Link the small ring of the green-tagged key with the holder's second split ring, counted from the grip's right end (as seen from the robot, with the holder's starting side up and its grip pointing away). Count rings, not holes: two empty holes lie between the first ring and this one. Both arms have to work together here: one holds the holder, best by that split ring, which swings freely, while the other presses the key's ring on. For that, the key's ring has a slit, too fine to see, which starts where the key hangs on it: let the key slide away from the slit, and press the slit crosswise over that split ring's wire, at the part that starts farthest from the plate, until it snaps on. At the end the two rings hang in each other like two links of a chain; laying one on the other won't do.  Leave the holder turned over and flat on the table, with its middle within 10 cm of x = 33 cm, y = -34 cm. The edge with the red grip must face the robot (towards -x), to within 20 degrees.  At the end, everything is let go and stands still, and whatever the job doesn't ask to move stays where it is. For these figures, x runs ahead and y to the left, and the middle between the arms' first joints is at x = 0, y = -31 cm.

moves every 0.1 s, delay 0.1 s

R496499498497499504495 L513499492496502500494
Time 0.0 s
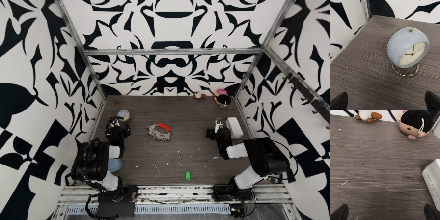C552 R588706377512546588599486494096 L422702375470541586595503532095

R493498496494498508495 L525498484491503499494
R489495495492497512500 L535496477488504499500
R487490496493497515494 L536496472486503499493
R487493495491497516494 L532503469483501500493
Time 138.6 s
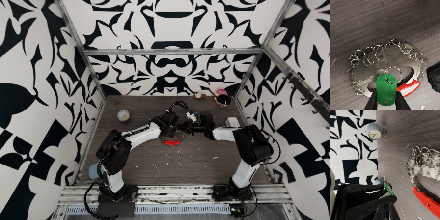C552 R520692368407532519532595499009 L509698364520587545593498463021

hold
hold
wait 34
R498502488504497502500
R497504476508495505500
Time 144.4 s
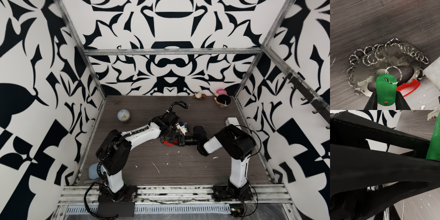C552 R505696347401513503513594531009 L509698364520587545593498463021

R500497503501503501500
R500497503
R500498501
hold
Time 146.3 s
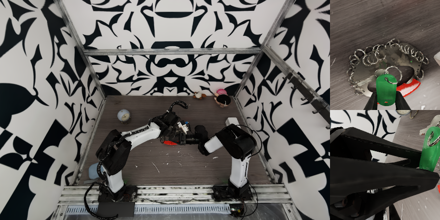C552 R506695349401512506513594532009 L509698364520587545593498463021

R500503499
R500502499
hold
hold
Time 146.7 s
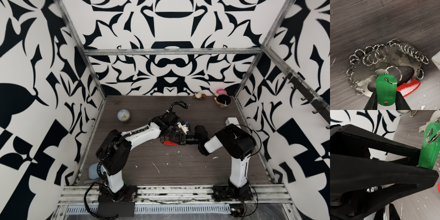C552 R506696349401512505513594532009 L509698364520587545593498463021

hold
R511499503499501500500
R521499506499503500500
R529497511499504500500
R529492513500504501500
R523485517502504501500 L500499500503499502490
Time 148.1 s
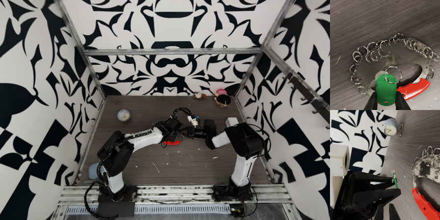C552 R521694363403514518518595526009 L508702361511584553593511464021

R496489514500503501500 L500482510513496500490
R494491512500503501500 L500481510513496500490
R492492512500503501500 L500481509513496500490
R490494511500503500500 L500481508513497500490
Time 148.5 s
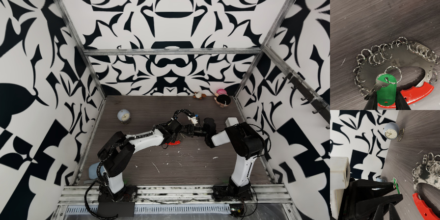C552 R520692365403513520518595526009 L508702362508581558592516465021

R492495510 L500481509512497499490
R493497507 L501481509510497498490
R496499506 L501480509509497498490
R496499506 L502481508508498497490
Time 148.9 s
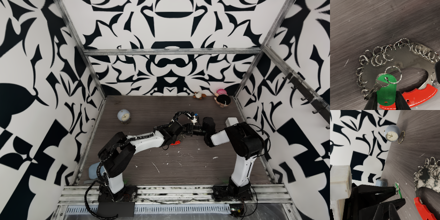C552 R519691366403513521518594528009 L507702362505579562592519467021

R496499505 L502481507508498497490
R496499505 L502483506506498497490
R497499505 L501487504505499498490
R498499503 L500493502
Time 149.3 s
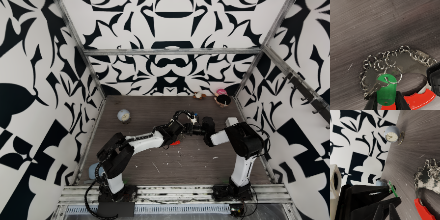C552 R519691367403513521519594527009 L508698364506575566593520469021

hold
hold
L500502499
L500502499
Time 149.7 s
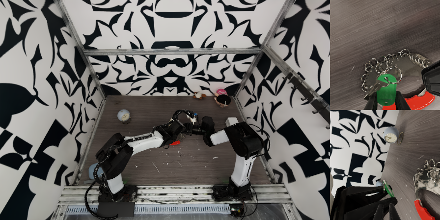C552 R518691368403514522519595525009 L508697365506573568593520470020

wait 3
R498498502
R495498503
R493498504
R492500504
R493502505
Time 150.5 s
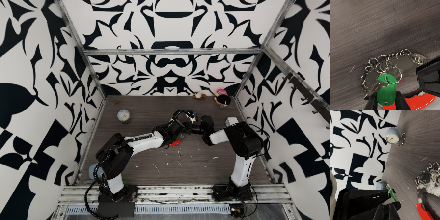C552 R517690369403513522518594527009 L508697364506574567593520470020

R494503505
R496503504
R498503502
R500503501
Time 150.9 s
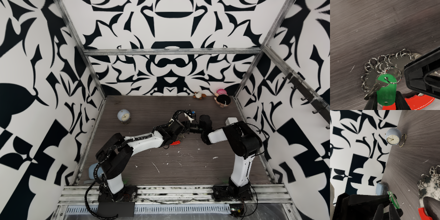C552 R514689370403513522518594527009 L508697364506574567593520470020

R501503501
R500503501
R500503501
R500502501
hold
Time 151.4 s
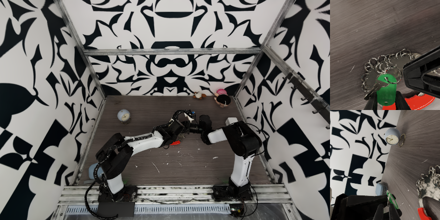C552 R514690370403513522519595526009 L508697364506574567593520470020

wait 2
R499500501
R497501502
R496502502
R494502502
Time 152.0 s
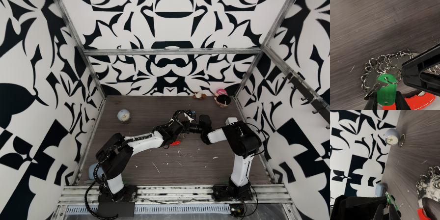C552 R514690371403513522519595526009 L508697364506574567593520470020

R496501501
R498500501
hold
hold
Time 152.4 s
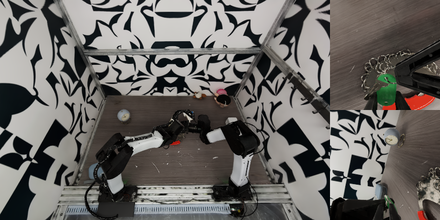C552 R513691371403513522519595526009 L508697364506574567593520470020

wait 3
R500500500501500500491
R500500500501500500491
hold
hold
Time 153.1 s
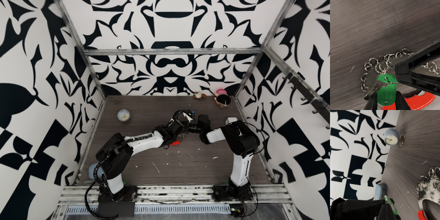C552 R513691371403514522519595526001 L508697364506574567593520470020

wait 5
L499500500500503501490
L499500501500506502490
L497500502501512503490
R500498500 L497498503502517505490
R500497500 L498497503503522505490
R500496500 L498496504503523506490
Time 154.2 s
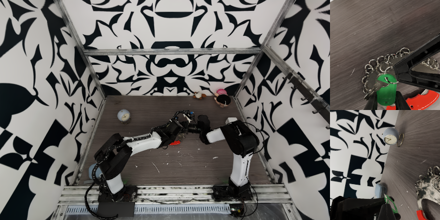C552 R513692371403514522519595525001 L507698365510573568590523462021

R500497500 L499496504503524506490
R501497500 L499496504503525506490
R500497500 L499496504503525507490
R500497500 L499496504503525507490
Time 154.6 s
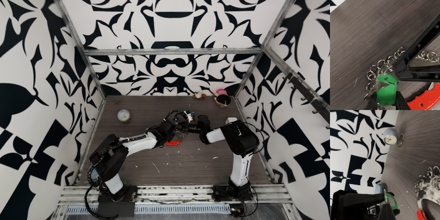C552 R513692371403514522519595525001 L506698366520572567578529445020

R500497500 L500495504504525506490
R500497500 L500495504504525506490
R500497500 L501495504504525506490
R500497500 L501495504504525506490
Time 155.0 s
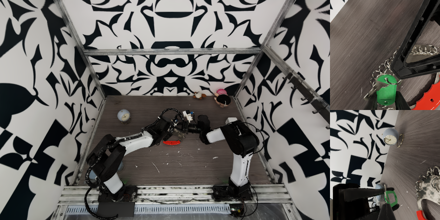C552 R513692371403514522519595525001 L505697368529571564565535432020

R500497499 L501495504504525506490
R500497500 L501495504504525506490
R500497500 L502495504504524506490
R500497500 L502495504503524506490
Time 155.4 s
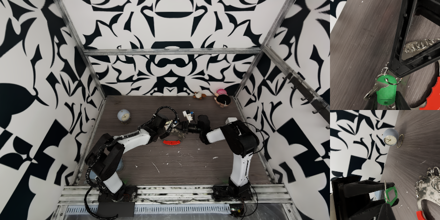C552 R513692371404514522520595525001 L505697369538571559546541421020

R501498500 L503495504503524506490
L503496504502524506490
L504498504501524505490
L505499504500524505490
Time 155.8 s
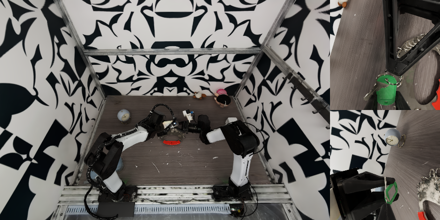C552 R513691371403513522519594527001 L505695371546571554525548416020

R500502499 L505500502500521504490
R500502499 L504500501499518503490
R500502499 L504500499498512502490
R500502499 L503501498497508501490
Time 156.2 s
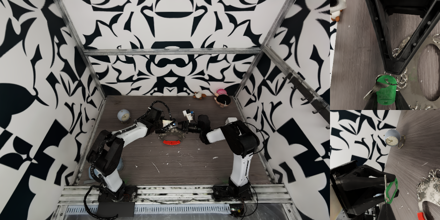C552 R513690371403513523519594527001 L505695373552572546504552415020

R500502499 L503501497496504499490
R500502499 L503502497496503499490
R501502500 L503502497496502498490
R501502500 L503502497495502498490
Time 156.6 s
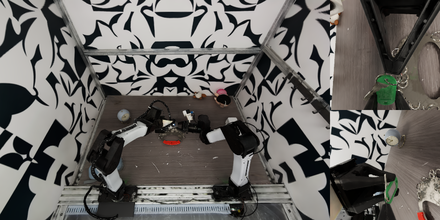C552 R513690371403513522519594528001 L505695373552572545500553415020

L503501497496502498490
L503500497496501498490
L502499498498501498490
L502499498
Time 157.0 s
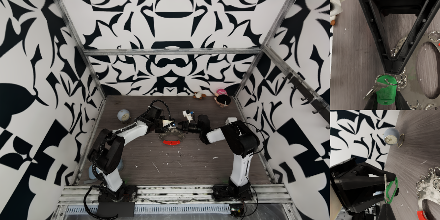C552 R513691371403514522519595526001 L505695373553573543499551414020

L502499498
L502499498
L502499498
L502499498
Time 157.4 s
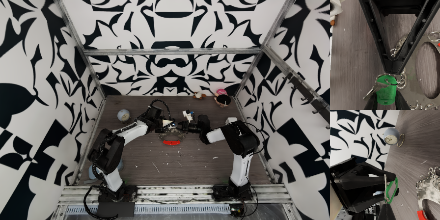C552 R513691371403514522519595526001 L505695373553574542499551414020

L502499499
L502499499
L502499499
L502499499
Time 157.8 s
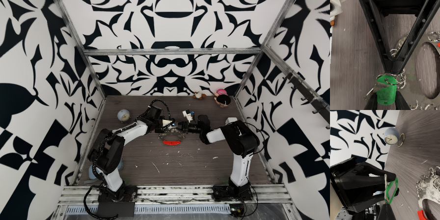C552 R513691371403514521519595526001 L505695373553573542499550414020

L502499499
hold
R500499500501500501514
R500500500501500501512
R500500500499500500509
R500504499495500500500 L495500507504498504490
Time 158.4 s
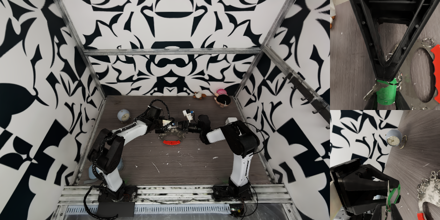C552 R513690371403512522518593531013 L507695371558573538500546411020

R500505499493501500500 L494500508505497505490
R500505499493501500500 L494500508505497505490
R501505499494501500500 L494500508505497505490
R502504499495500500500 L495500506504498504490
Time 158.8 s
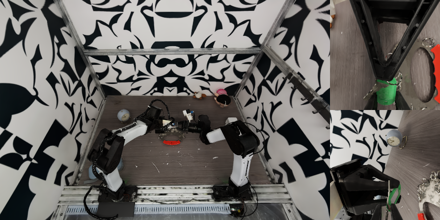C552 R513690371403512522518594530013 L506695371556573539500547412020

R502504499497500499500 L497500503502491500490
R501503499 L498500499499485497490
R500502499 L498500495498478494490
L497498494497474492490
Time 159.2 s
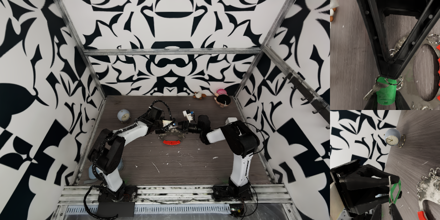C552 R513691371403513522519595527013 L505697372551574543506547412020

L497496495497472491490
R500498500 L497495497497471490490
R500498500 L496495498497470489490
R500498500 L496495498497469489490
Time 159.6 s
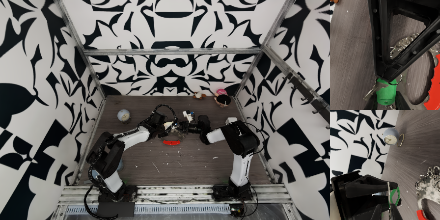C552 R513691371403514522519595526013 L506698369544574552528543414020

R500498500 L497494498497469489490
R500498500 L497494497498469489490
R500498500 L496495497498469489490
R499498500 L496495496497469489490
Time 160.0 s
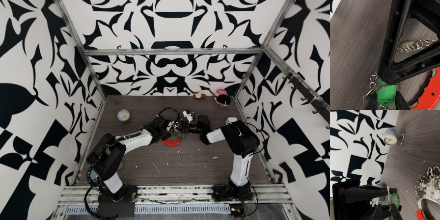C552 R513691371404514522520595526013 L507698367534573559552538424020

R499498500 L497495496497469489490
R499498500 L497496496497469490490
R500498500 L498495498497468490490
R500498500 L497497500496468491490
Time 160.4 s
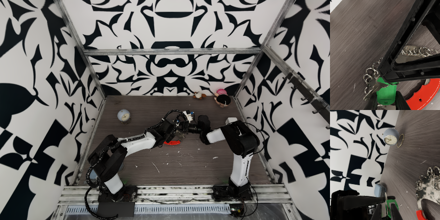C552 R513691371404514522520594526013 L508697365524572565573530439020

R499498500 L496502499495468492490
L495504498495468493490
L493504498496475496490
L491504499498483498490
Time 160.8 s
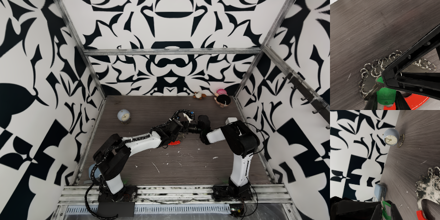C552 R513691371403514522520594527013 L510696364514573567589520459020

L489505500499489500490
L490504501500493502490
L492504501500495502490
L492504501500496503490
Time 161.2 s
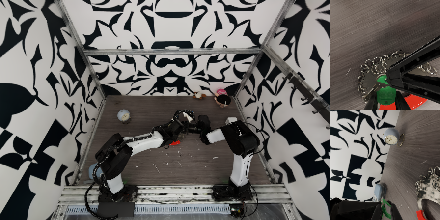C552 R513691371403514522519594527013 L510696364510574567593518467020

L494504501500497502490
L496503501
L498502500
hold
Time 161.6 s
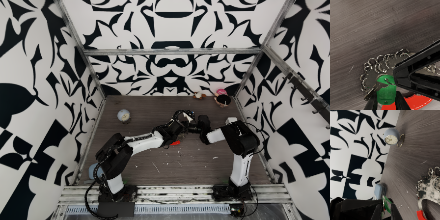C552 R513691371403514522519594527013 L508697364506574567593519470020

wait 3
R501499499
R501498497
R501498497499500500495
R501499497499500500495
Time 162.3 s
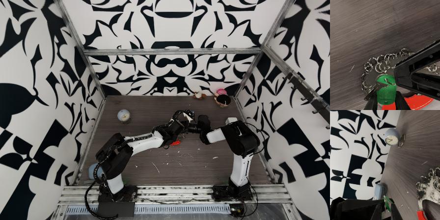C552 R513690371403513522519594527012 L508697364506574567593520470020

R501502498
R501503497
R501503497
R501503497
R501503497498500500494
